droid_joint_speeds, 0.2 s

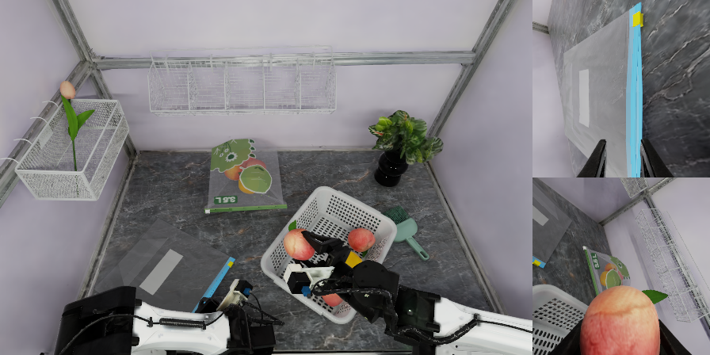R joints 67 55 35 9 25 -54, 201 -21 259, 74 64 -18, 45 -29 84, 60. L joints -80 79 33 -64 -49 -49, 141 208 63, 67 37 -64, -34 -61 -72, 28. Camera -113 62 872, 64 -1 -77, -1 -100 0

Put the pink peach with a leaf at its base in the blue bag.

[0.00, 0.00, 0.00, 0.00, 0.00, 0.00, 0.47, 0.22, -0.03, -0.19, 0.40, -0.07, 0.32, 0.69]
